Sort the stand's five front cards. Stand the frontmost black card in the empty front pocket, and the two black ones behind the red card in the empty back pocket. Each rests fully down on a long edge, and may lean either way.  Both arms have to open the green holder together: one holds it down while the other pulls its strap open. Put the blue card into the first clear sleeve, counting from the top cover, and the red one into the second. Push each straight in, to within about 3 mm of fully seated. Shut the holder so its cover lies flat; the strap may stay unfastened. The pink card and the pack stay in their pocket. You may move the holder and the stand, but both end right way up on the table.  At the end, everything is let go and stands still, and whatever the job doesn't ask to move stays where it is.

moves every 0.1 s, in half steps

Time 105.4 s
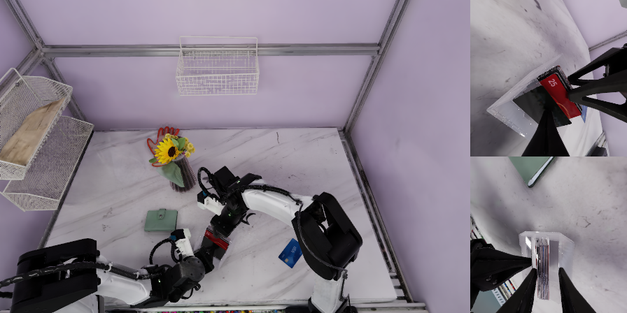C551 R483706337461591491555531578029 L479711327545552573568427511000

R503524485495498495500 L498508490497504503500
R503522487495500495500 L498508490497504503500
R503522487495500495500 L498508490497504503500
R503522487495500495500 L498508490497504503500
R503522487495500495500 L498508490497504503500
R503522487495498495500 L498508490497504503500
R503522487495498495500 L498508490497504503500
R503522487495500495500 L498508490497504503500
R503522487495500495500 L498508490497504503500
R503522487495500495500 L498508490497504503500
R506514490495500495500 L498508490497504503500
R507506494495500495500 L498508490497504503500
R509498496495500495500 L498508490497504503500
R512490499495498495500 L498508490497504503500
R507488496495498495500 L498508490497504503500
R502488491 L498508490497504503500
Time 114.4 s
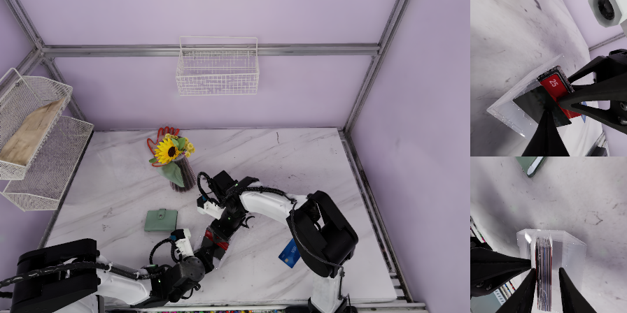C551 R483710335462591487554534577030 L479711327545552573568427511000

R506478511 L498508490497504503500
R506474511 L498508490497504503500
R507470513 L498508490497504503500
R507470515 L498508490497504503500
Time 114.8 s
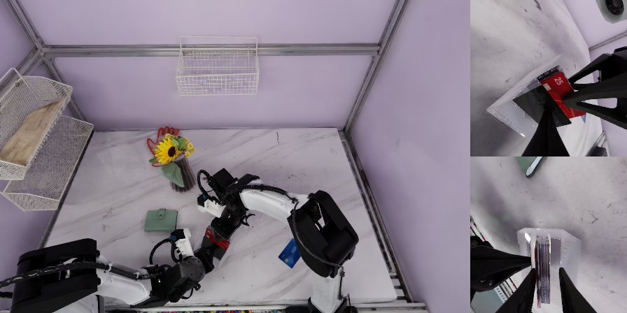C551 R484708336463592486555533577030 L479711327545552573568427511000

R507468515 L498508490497504503500
R505472513 L498510490497504503500
R502478510 L498508490497504503500
R500480510 L498508490497504503500
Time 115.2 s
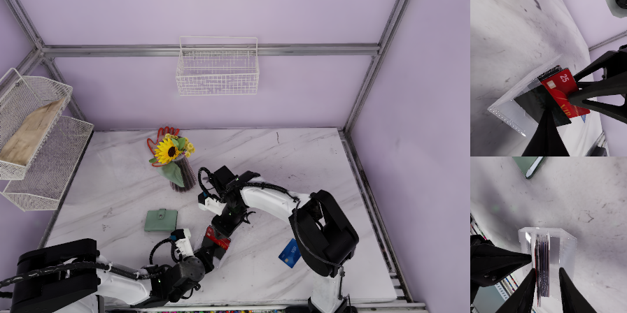C551 R485706336464592486555533577030 L479711327545552572568427511000

R500482508 L498508490497504503500
R499480506503500503492 L498510490497504503500
R497480503503500503492 L498510490497504503500
R494480501503500503487 L498510490497504503500
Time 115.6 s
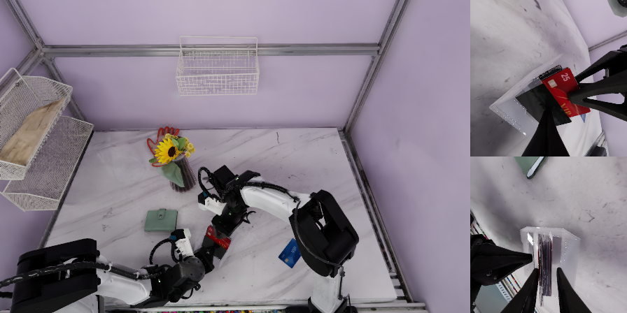C551 R485706336463592485555534577022 L479711327545552572567427511000

R492480500505500503491 L498510490497504503500
R491480498505500503489 L498510490497504503500
R491480498507500503492 L496510491497504503500
R489480494507500503484 L496510491497504503500
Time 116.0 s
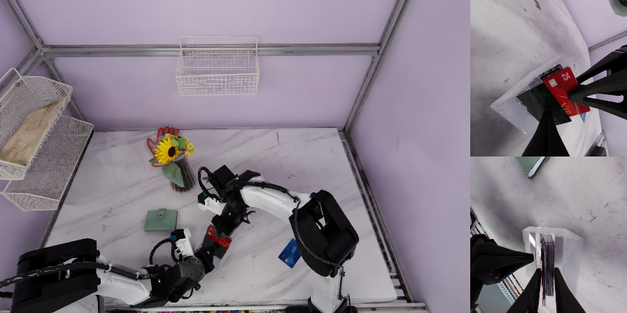C551 R485706336463592485555535576016 L479711327545552572567427511000

R486478493507500503484 L496510491497504503500
R488478492507500503484 L496510491497504503500
R488478492505500503490 L496510491497504503500
R488478492505500505490 L498510490497504503500
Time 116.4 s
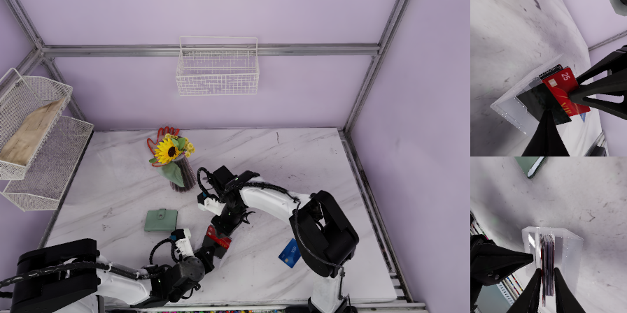C551 R485706336464592486555533577016 L479711327545552572567427511000

R488478492505498505490 L496510491497504503500
R488478492505498505490 L496510491497504503500
R488478492503498505490 L496510491497504503500
R488480492503500505490 L496510491497504503500
R488482492501500506490 L496510491497504503500
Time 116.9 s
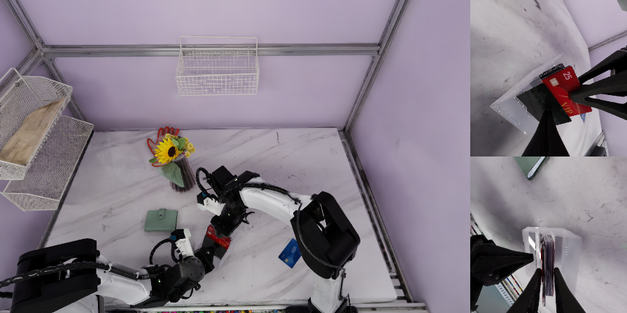C551 R485705336465593488556531577016 L479711327545552572567427511000

R488484492499498506490 L496510491497504503500
R490492492497498507490 L498510490497504503500
R490496492495498505490 L496510491497504503500
R490496492495498505490 L496510491497504503500
R492498493 L496510491497504503500
R492498493 L496510491497504503500
R492498493 L498510490497504503500
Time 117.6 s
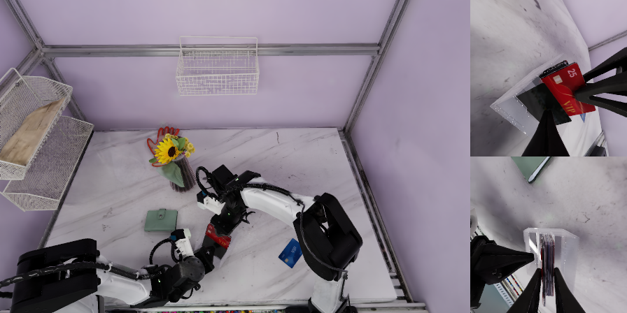C551 R484704336464593490556530577016 L479711327545552572567427511000

R492498493 L496510491497504503500
R494498493 L496510491497504503500
R497498495 L498510490497504503500
R497500497 L496510491497504505500
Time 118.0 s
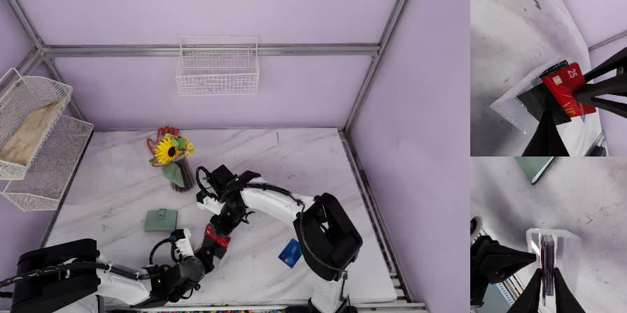C551 R484703336463592489555532577016 L479711327545552572567427511000

L496510491497504503500
L496510491497504503500
R502502502 L496510491497504503500
R506504507 L496510491497504505500
R508506510 L496510491497504505500
R509508512 L498510490497504505500
R508510510 L498510490497504503500
R508510509 L496510491497504503500
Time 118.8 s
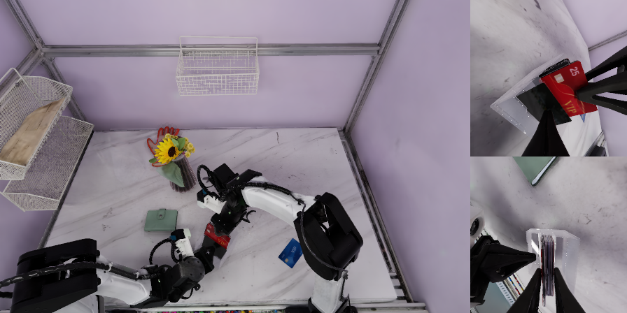C551 R484703336462592488555533577016 L479711327545552572567427511000

R506512507 L496510491497504505500
R506512507 L496510491497504505500
R506512507 L496510491497504505500
R506512507 L498510490497504503500
R506512507 L498510490497504503500
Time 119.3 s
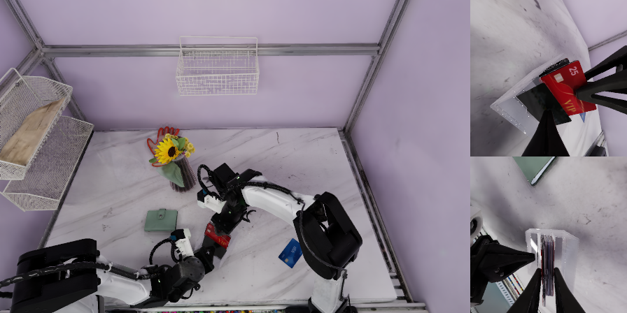C551 R484703337462592488554533577016 L479711327545552572567427511000

R505510505 L496510491497504505500
R505506503 L496510491497504505500
R505504503 L496510491497504505500
R505504503 L496510491497504503500
R505504503 L496510491497504505500
R505504503 L496510491497504505500
R505504503 L498510490497504503500
R505504503 L498510490497504503500
R505504503 L496510491497504505500
R505504503 L496510491497504505500
R502502502 L496510491497504505500
L496510491497504505500
L498510490497504505500
L498510490497504503500
L496510491497504503500
L496510491497504505500
L498510490497504503500
L498510490497504505500
L496510491497504505500
R505504503 L496510491497504505500
R506504507 L498510490497504503500
R506504507502500498505 L498510490497504503500
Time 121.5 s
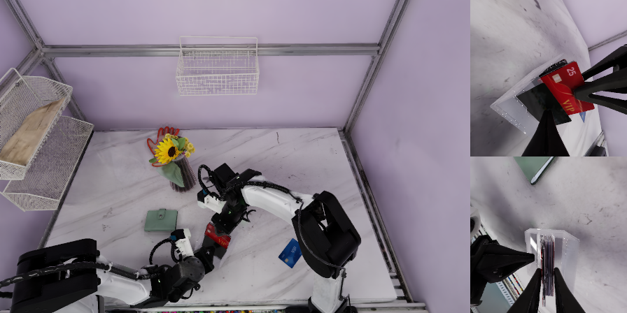C551 R484704337462591487554534577016 L479711327545552572567427511000

R508506509 L498510490497504505500
R508506509502500498514 L496510491497504505500
R508506510 L496510491497504505500
R506506509 L496510491497504505500
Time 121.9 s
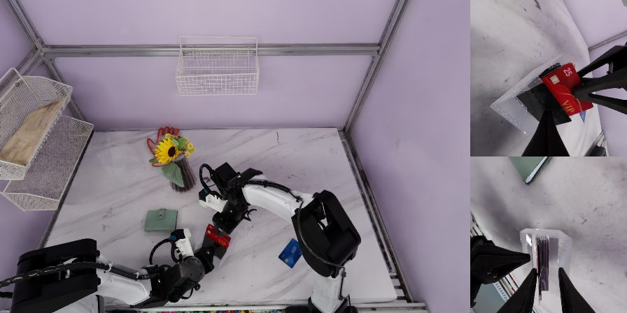C551 R485704338463592488555532577029 L479711327545552572567427511000

R500502500498498500491 L496510491497504505500
R500502502498500500494 L498510490497504505500
R503504503 L496510491497504505500
R506504507 L496510491497504505500
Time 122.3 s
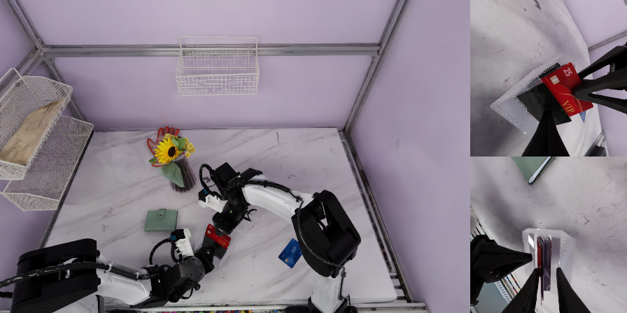C551 R485704337462591487554534577023 L479711327545552572567427511000

R506504507 L498510490497504505500
R506504507 L498510490497504503500
R506504507 L496510491497504505500
R506504507 L496510491497504505500
R506504507 L496510491497504505500
R506504507 L496510491497504505500
R505504505 L498510490497504505500
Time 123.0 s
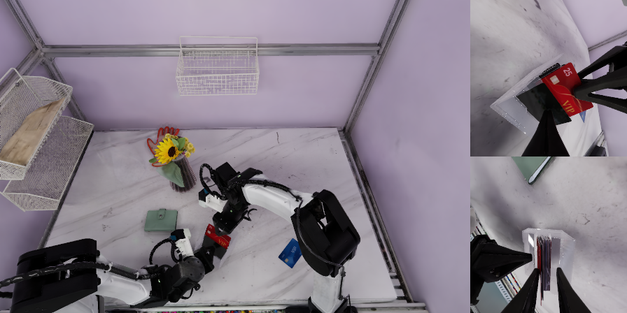C551 R485704338462591486554534577023 L479711327545552572567427511000

R503504505 L496510491497504503500
R503504505 L496510491497504503500
R503504505 L496510491497504505500
R503504505 L496510491497504505500
R503504505 L496510491497504505500
R503504505 L498510490497504505500
R503502505 L498510490497504505500
R503502505 L496510491497504505500
R503504505 L496510491497504505500
R503504505 L496510491497504505500
R503502505 L498510490497504503500
R503502505 L496510491497504505500
R503504505 L496510491497504505500
R503504505 L496510491497504505500
R503504505 L496510491497504505500
R503502505 L498510490497504505500
R503502505 L496510491497504505500
R503504505 L498510490497504503500
R503502505 L496510491497504505500
R503502505 L496510491497504505500
R503504505 L496510491497504505500
R503504505 L496510491497504505500
R503504505 L496510491497504505500
R503502505 L498510490497504505500
R503502505 L496510491497504505500
R505500505 L496510491497504503500
R506496507 L498510490497504503500
R506492507 L496510491497504505500
R506490509 L496510491497504505500
R506490509 L498510490497504505500
R506490507 L496510491497504505500
